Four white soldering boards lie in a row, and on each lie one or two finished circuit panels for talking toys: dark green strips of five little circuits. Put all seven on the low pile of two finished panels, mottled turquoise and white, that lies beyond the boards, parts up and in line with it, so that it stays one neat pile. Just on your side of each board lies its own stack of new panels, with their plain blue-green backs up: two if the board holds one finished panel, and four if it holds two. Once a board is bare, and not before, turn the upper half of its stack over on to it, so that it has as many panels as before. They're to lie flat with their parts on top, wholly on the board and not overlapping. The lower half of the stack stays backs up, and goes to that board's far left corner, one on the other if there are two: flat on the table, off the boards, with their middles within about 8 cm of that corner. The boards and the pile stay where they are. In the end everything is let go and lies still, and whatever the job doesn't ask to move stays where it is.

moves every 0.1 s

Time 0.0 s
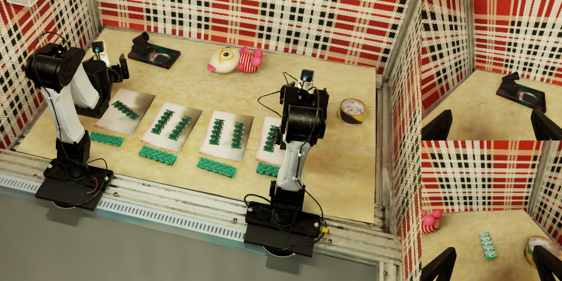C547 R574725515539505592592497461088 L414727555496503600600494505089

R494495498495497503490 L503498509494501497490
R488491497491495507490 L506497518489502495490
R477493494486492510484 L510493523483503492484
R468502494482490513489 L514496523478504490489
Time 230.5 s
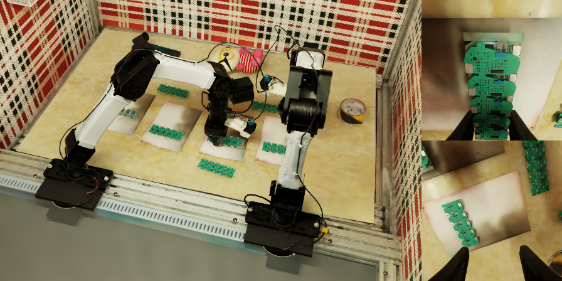C547 R559741499490597520553488584057 L504764495499600501475501403037

L500508500500500500524
L499508500499501500524
L499507500499500501515
L499507499
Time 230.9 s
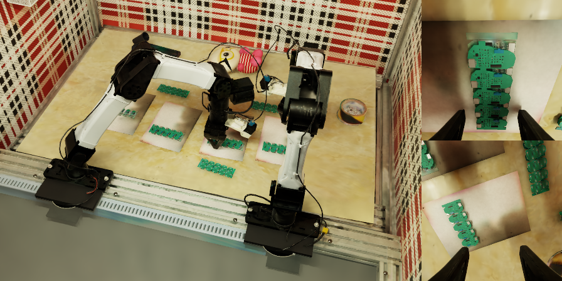C547 R559741499490597520553488584057 L504764495499600501474501403059

L499506499
L499502500
L499491500
L499481500
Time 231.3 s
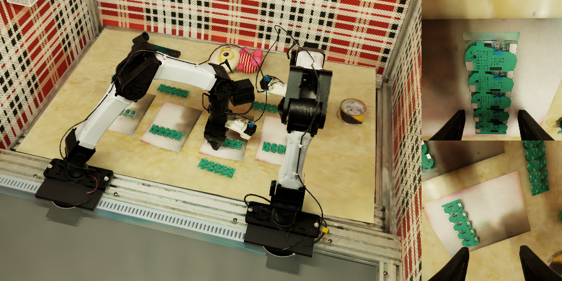C547 R559741499490597520553488584057 L504765495498600501474500403059

R498495495498497499500 L492471501500501500500
R496489490496493497500 L485462504
R494498484494490496500 L472463507500503498500
R492509478492488495500 L461464509500503497500
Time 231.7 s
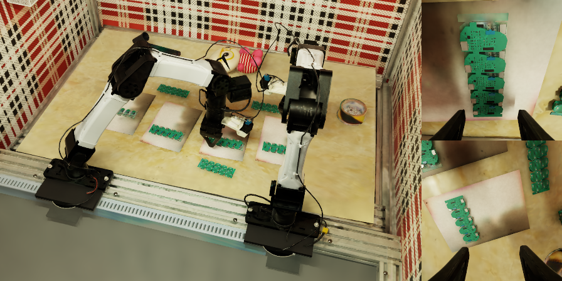C547 R559740498491598517549489587057 L498761495496600500472499404059

R490520473491487494500 L454469513500503498500
R491518476492490495500 L472477511501503497500
R493518478493490495500 L476483510501504496500
R494518481495490495500 L472486510501505496500
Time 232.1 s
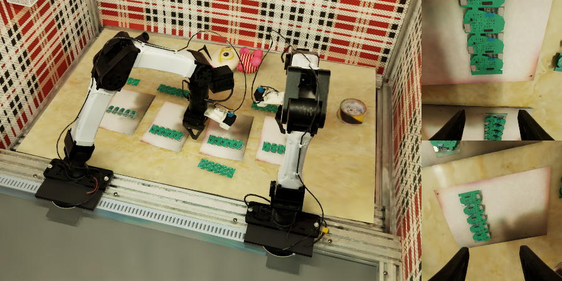C547 R556745491493599508540495592057 L486757498494600499471498404059

R493523478494488494500 L462486511501505496500
R494517483496491495500 L474483512502503495500
R496513490498492496500 L478484512502503494500
R498510494499494496500 L481487511502504494500
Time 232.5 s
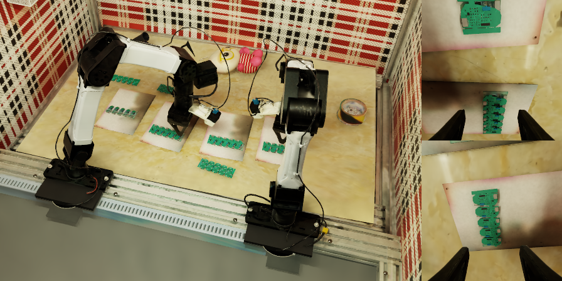C547 R555751487497600502533499595057 L475756501495600499468498405059

R497511493499494497500 L476490509502504496500
R497512492498494497500 L478489509502503496500
R497511492498495498500 L484488508502503495500
R498509494498496498500 L491489506502503496500
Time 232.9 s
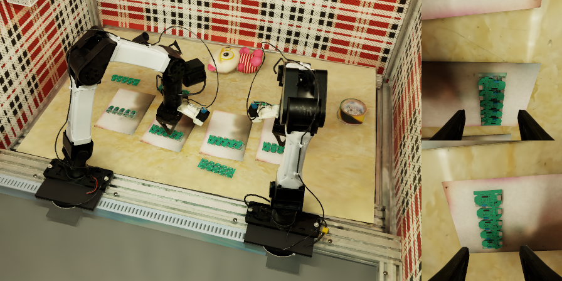C547 R555753486498600502529499596057 L468756503495600499466498406059

R498507494498497498500 L493490505502503496500
R498506494498497499500 L494492505502502496500
R498506494498497499500 L492492504502501497500
R498506494498498499500 L493492505502501497500
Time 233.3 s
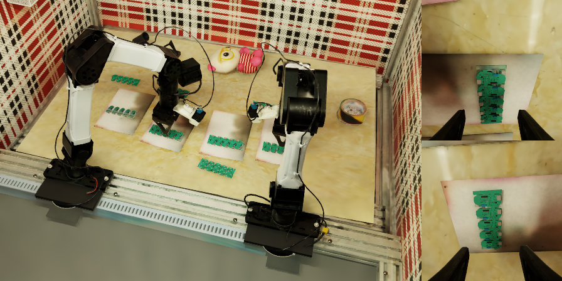C547 R555753486499600502528499596057 L465757504495600499465497407059

R498506493498498499500 L493491505502501496500
R498505494 L492492505502501496500
R499502497 L494491505502501497500
L498490504502501497500
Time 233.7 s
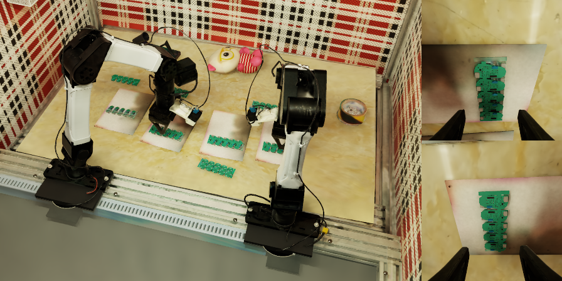C547 R554754485500600500527500596057 L463757505496600499464498407059

L501490503502501497500
L501490503502500497500
L500490502502500497500
L500490502502500497500
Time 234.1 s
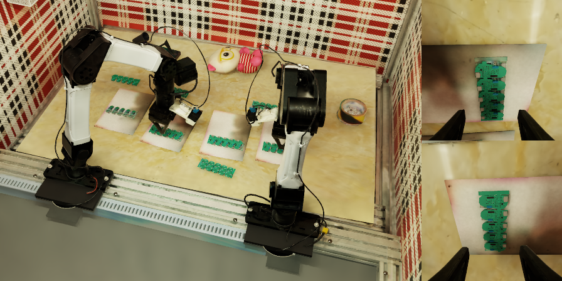C547 R554754485500600500526500596057 L463757505497600500463499407059

L500491502501500497500
L500495501
hold
hold
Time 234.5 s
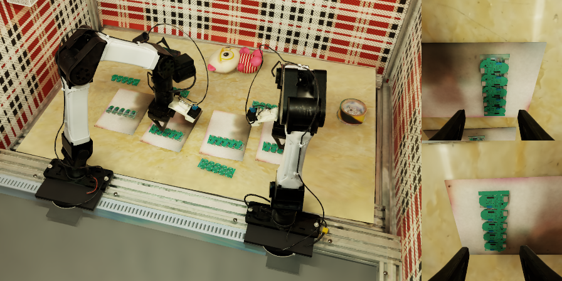C547 R554754485500600500526500596057 L463755506499600501463501407059

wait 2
R499508501 L498508498499499500500
R498514502500499500500 L497515498499498500500
R498518502 L497518499500497500500
R499514502 L500513501
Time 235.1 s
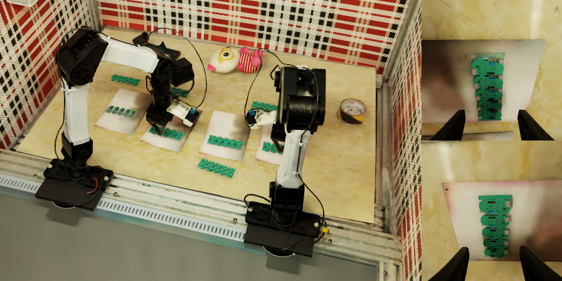C547 R554758485500600499526501597057 L461758504498600500463499407059

R500512503 L503512503
R500510504 L503512503
R500512502 L502513502
R500512501 L501514502
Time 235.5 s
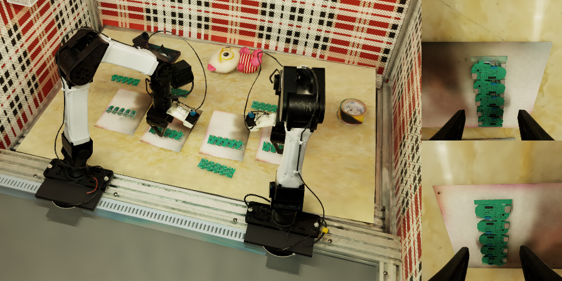C547 R554761485500600500525500597057 L461760504500600501464501407059

R500509501 L501512502
R500508501 L501513502
R500509501 L501515501
R500509500 L500515501
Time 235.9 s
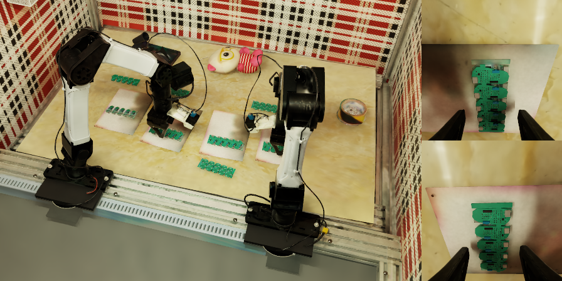C547 R554763486500600500525500597057 L462762505500600501464501407059

R500507500 L500512501
R500505500 L500509501
R500503500500500500495 L500508501499498501495
R500503499499500500495 L500508501499498502495
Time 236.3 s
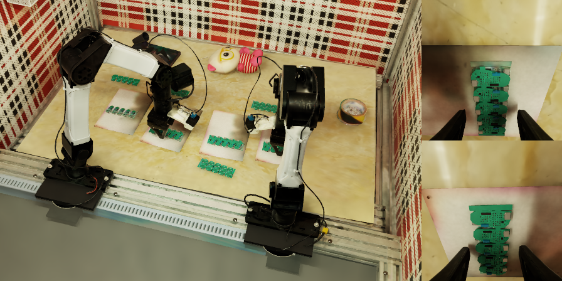C547 R554763486500600501525499597054 L462763505500600501464501407057

R500503499499500500494 L499507500499498502494
R500503499 L500506500
R500502499 L501502501500499500495
hold
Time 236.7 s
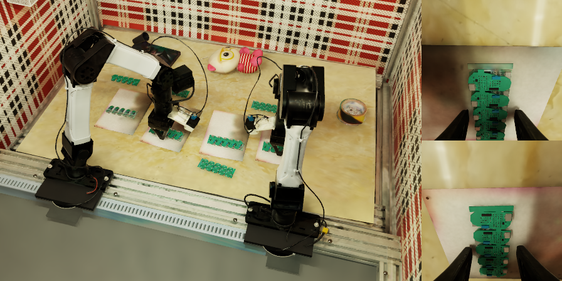C547 R554764486500600500525500597050 L462765505499600500465500406050

R500501499500500500495 L500500501500500500495
R500501499500500500495
hold
hold
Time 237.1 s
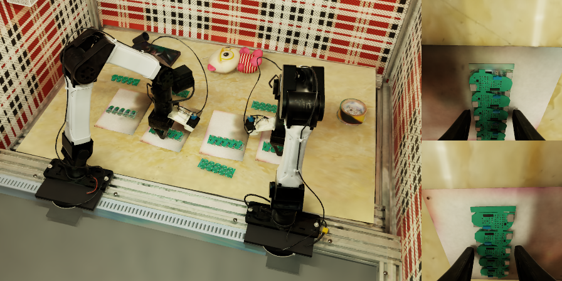C547 R554764485500600500525500597046 L461765505499600500465500406047

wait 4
R500499500500500500492 L500500500500501500492
R500499500500500500492 L500500500500501500492
R500499500500500500491 L500500500500501500492
R500499500500501500495
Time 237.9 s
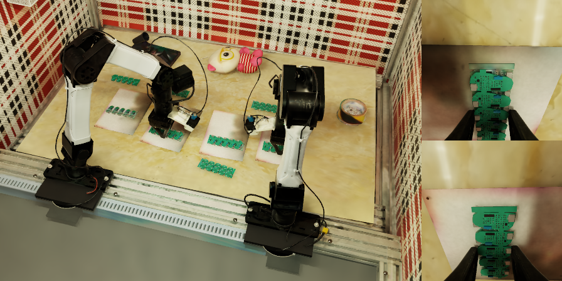C547 R554764485500600500525500597036 L461765505499600500465500406037

R500499500500500500491 L500500500500500500492
R500499500500500500492 L500500500500500500492
R500499500500500500492 L500500500500500500493
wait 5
R503490508 L504490507
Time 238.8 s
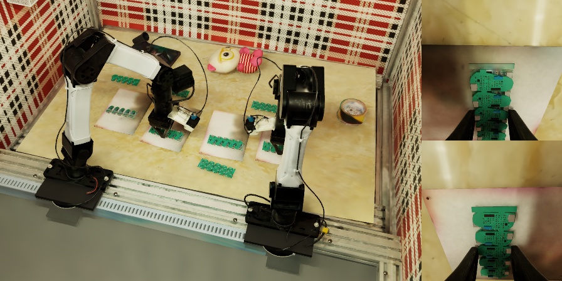C547 R554764485500600500525500597036 L461765505499600500465500406037

R505481516 L507481515500501500490
R508480528 L511480525
R510487530500501500490 L511486527
R510497524 L507494522499502502504
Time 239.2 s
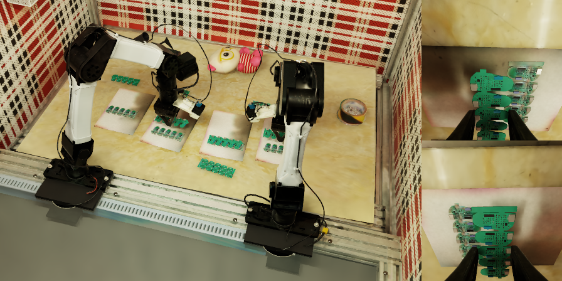C547 R555759495500600502525498597036 L466760514501600502466503406036

R510500517496501501490 L504498516498502503500
R509499514497501501490 L503497512498502502490
R507499510 L501496508
R505501508 L501499506499501501504
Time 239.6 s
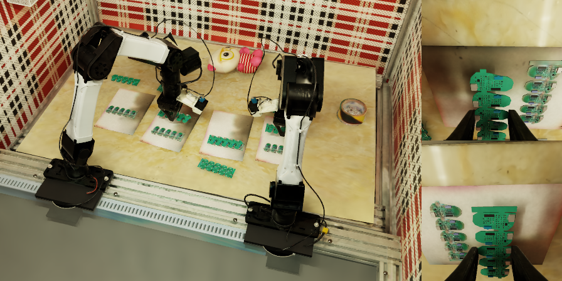C547 R557758499500600501525499597036 L468759519500600501465501407036

R505504507 L501501504
R505505509 L502503506499501501490
R506505510 L503503507
R506504510 L503502507500501501504
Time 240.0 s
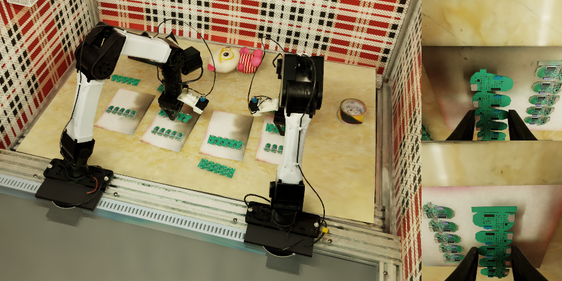C547 R557760502500600499525501597036 L469761521499600501464500407036

R506504510 L503502507
R505503508 L502500504500500500490
R504502505 L500500502
R504501504
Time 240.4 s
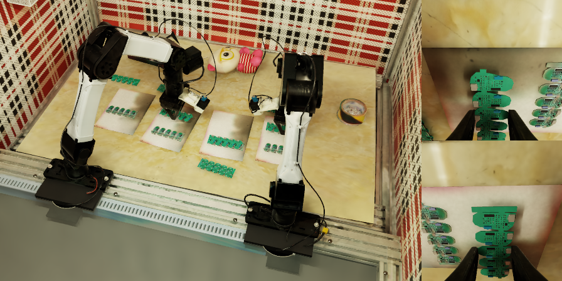C547 R558760503500600499525501597036 L469761522499600501464500407036

R504501503 L500499501500500500504
R504501503
R504501503 L500499500500500500490
R503501503 L501499500
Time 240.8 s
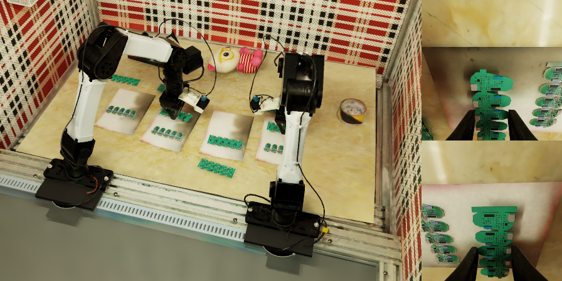C547 R559760503500600499526501597036 L469761522499600501464500407036

R501501502 L501499500500500500504
hold
L500499500500500501490
hold
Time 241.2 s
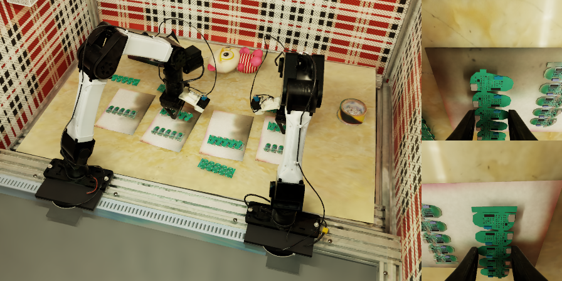C547 R559760504500600499526501597036 L470761522499600501464501407037

L499500499499500501504
hold
L499501499500500500490
hold
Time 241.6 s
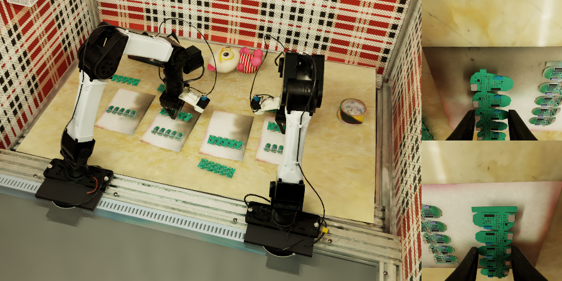C547 R559760504499600499526501597036 L469761522498600500464500407037

L500500500500500500504
hold
R500507503 L499507500500500500490
R501514506500501500490 L498514500
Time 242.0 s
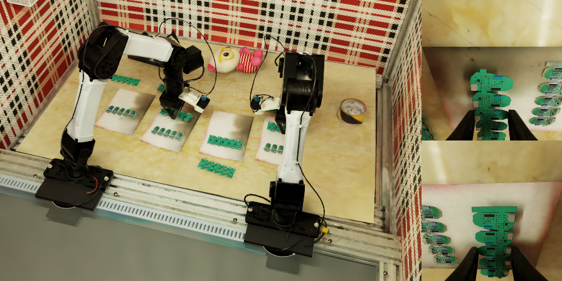C547 R559761504499600499526502597036 L469761522499600500464500407037

R501515506 L498516500500500500504
R501512506 L498516499
R501505506503501499490 L499511501500501500490
R501502505503502499490 L500506501
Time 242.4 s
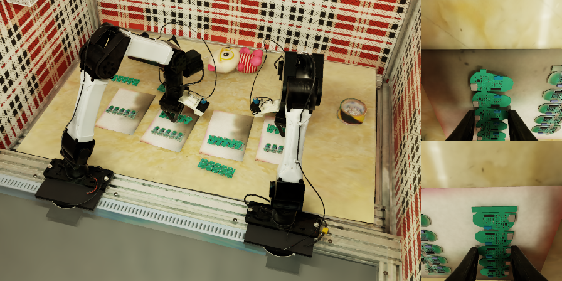C547 R559765505499600498526502597036 L469764522498600500463499407037

R500502502502502499523 L500505501501501499523
R500502501501502499523 L499505501501501499523
R500502500501501500516 L499504500500500500516
L499503500
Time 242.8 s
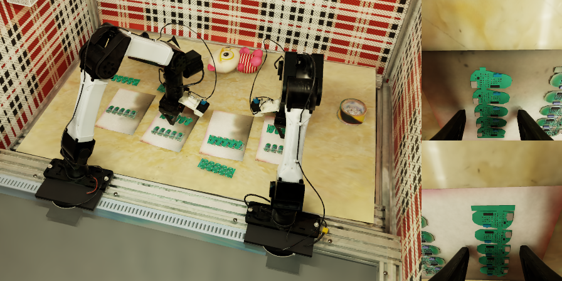C547 R559765506499600499526501597058 L469765522498600500463500407058

R500501500
R500500499 L499501501
R500490498 L499491500
R500481498 L499482500
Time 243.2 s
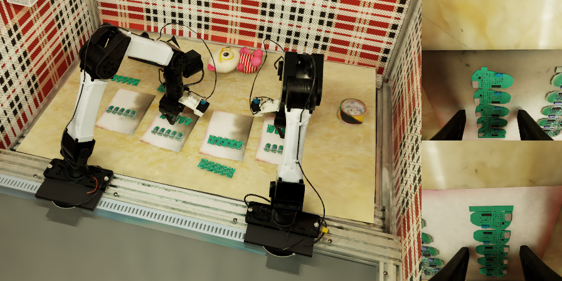C547 R559765506499600499527501596058 L469765522498600500463500407058

R493472496 L499475500500494500500
R486463496 L500468501501488499500
R473464494 L498466501501483499500
R461469491 L496464501501480499500
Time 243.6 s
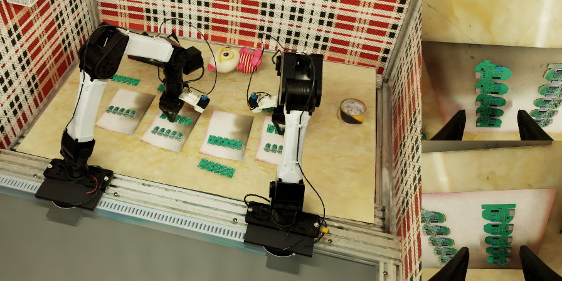C547 R555758504499600499527501596058 L468761522497600499471498404058

R456476488 L495463502502479499500
R455484484 L493464502502479498500
R457488482 L491465502502479499500
R458490482 L489466502501479499500
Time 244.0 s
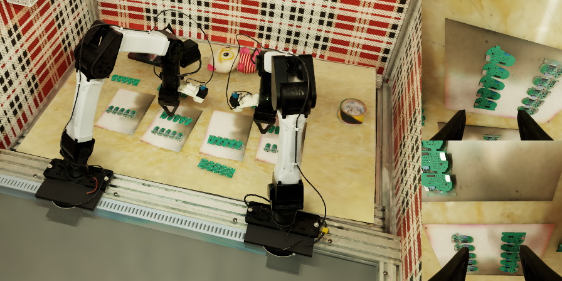C547 R540755501499600499525501597058 L466755523497600499490499401058

R458490484 L489466503502479499500
R458491484 L488467502502479498500
R459491484501502499500 L487467502502480498500
R459492484 L487468502502479498500
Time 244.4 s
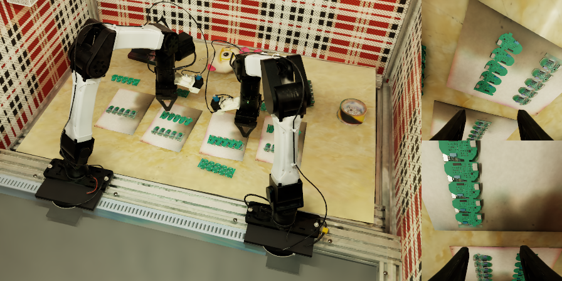C547 R526755497500600499524501597058 L462749523497600499509499400058

R459492485 L486469503502479498500
R463493486 L487470502502480498500
R468496488501503499500 L484468503502477498500
R473499491501503500500 L482466503502475498500
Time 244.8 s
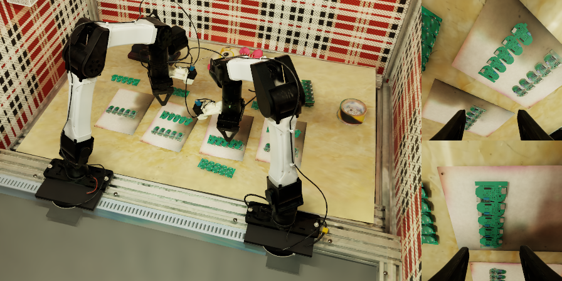C547 R513755493500600499524501597058 L457745525497600498528499404058

R483499495 L479465504502472498500
R492499499 L478465503502471498500
R497499502 L478466502502471499500
R498499502 L479468502502472499500
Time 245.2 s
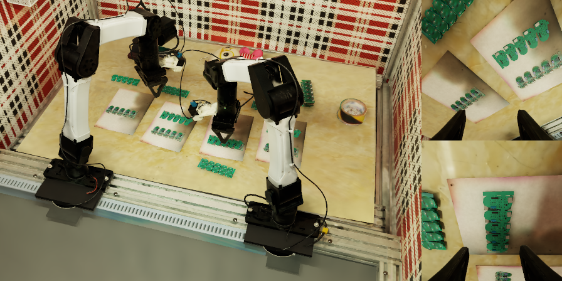C547 R511755491500600499526501596058 L450739527497600498553500415058

R498499502 L485473500502479499500
R498499502 L486475500502481498500
R498499502 L487476499502483498500
R498499502 L487476501503484498500
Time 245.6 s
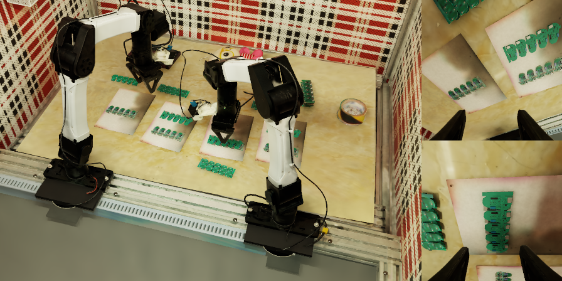C547 R510755492500600499527501596058 L445736527497600497568500426058

R498499502 L489477501503486498500
R498499501 L493479500503490498500
R499499502 L494481500503491498500
R499499502 L493482500503490498500
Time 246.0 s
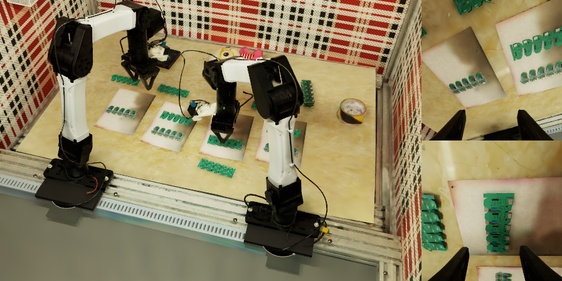C547 R510755491500600499526501596058 L443734528497600497574500433058

R500499502 L492482500503489498500
L491482500503488498500
L493483499503491499500
L496485498503494499500
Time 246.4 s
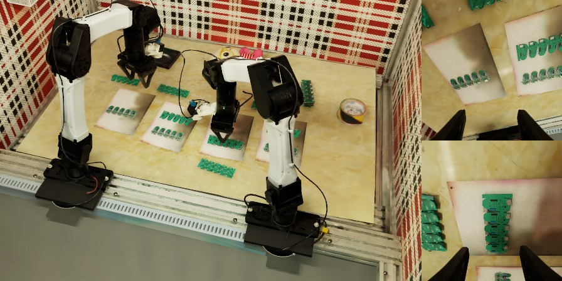C547 R510754492500600500526500596058 L441733528497600497580500440058

L498486498502496499500
L498486498503497499500
L498486498503497499500
L499486498503498498500
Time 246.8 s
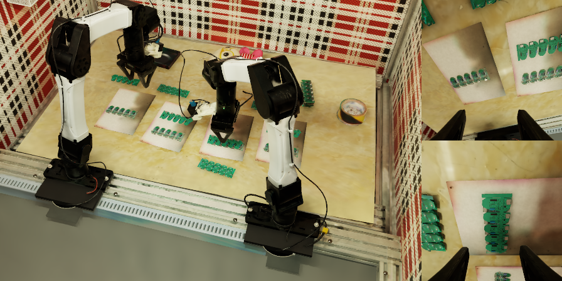C547 R510754492500600500526500596058 L441733528497600497581501442058

L499487499503498499500
L499491500
L500496501
hold
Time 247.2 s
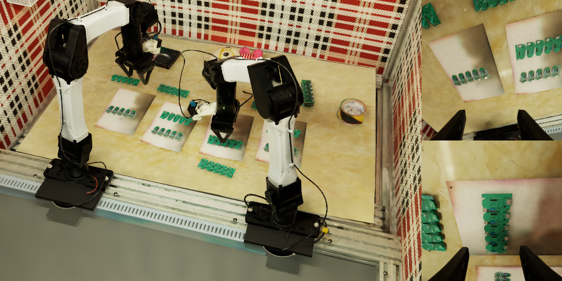C547 R510754492500600500526500596058 L440730528499600499582501443058

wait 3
R501507502
R501514503
R502518504
R503520502
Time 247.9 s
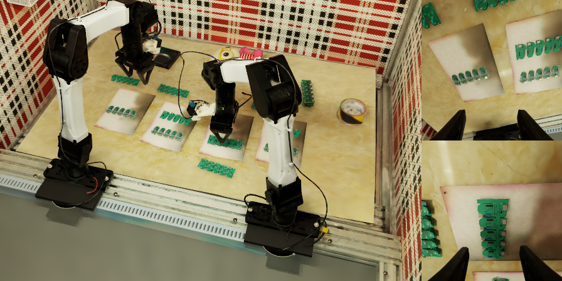C547 R509757493499600501526499596058 L440729528499600499582501443058

R504518499
R503516497
R503515497
R504512497
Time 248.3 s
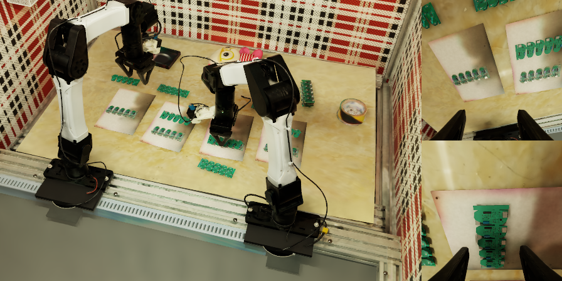C547 R509760494499600501526499596058 L440729528499600499582501443058

R504513496
R504513495
R505513495
R505511495498501499500
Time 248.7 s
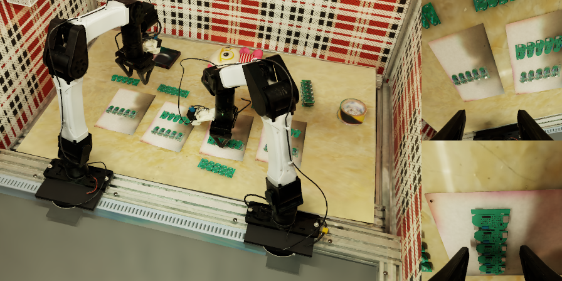C547 R509762494499600502526499596058 L440729528499600499582501443058

R504508495
R504506495498501499495
R505506495498500499495
R505506495498500499494
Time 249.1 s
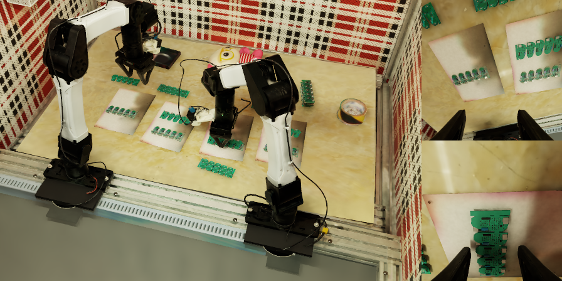C547 R509763494499600501526499596053 L440729528499600499582501443058

R505505495
R503503497499500499495
R502502499
hold
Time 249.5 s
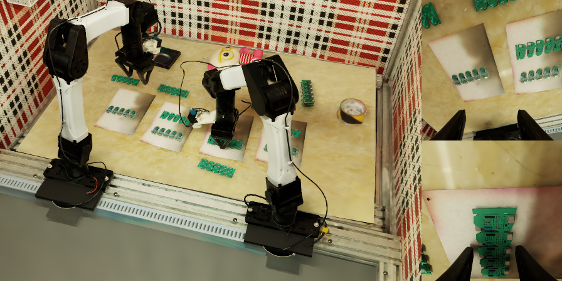C547 R510764493500600500526500596048 L440729528499600499582501443058

hold
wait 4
R500500500500501500494
R500500500500501500494
R500500500500501500492
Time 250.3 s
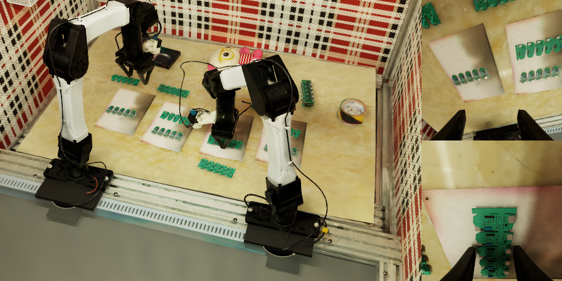C547 R510764493500600500526500596041 L440730528499600499582501443058

R500500500500500500495
R500500500500500500494
hold
R500499500500501500491
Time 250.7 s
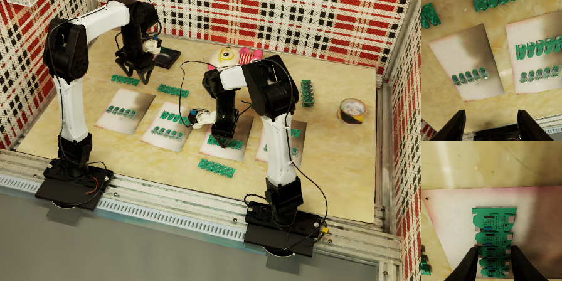C547 R510764493500600500526500596036 L440730528499600499582501443058

R500500500500500500491
R500500500500500500492
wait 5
R502490508
R504481516
R506480527
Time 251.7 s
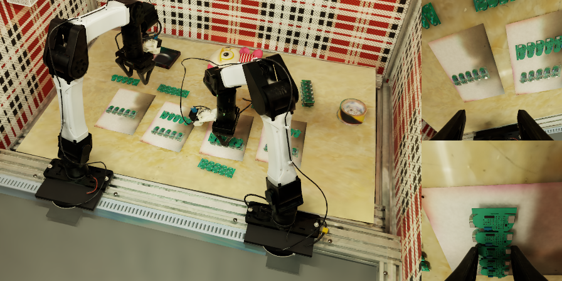C547 R511762496500600501528499596036 L440730528499600499582501443058

R506483532
R507490527499497500490
R506494519497496499490
R505494514498496499490
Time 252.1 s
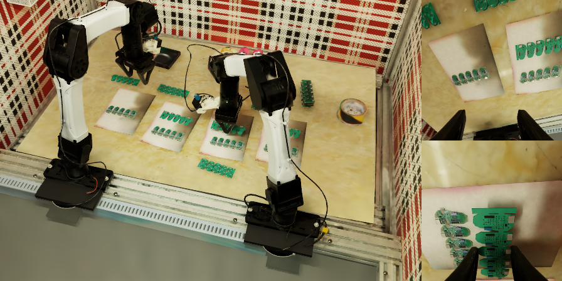C547 R513760505500600501529499596036 L440730528499600499582501443058

R502493509499497500490
R501495508499497500490
R501497508
R501498510
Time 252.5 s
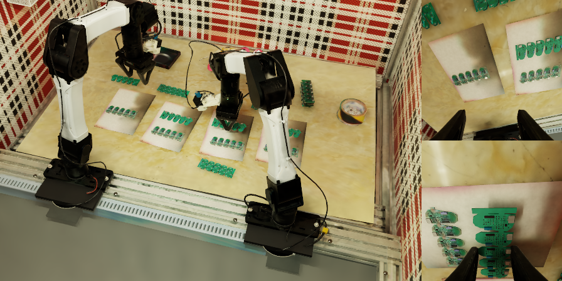C547 R514760508500600500528500596036 L440730528499600499582501443058

R501499509
R501498509
R500498510
R500497508
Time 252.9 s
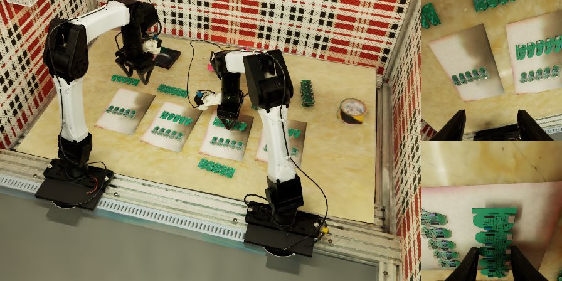C547 R515761510501600500528500596036 L440730528499600499582501443058

R499496505
R499495502
R498495502
R498495502
R498495502
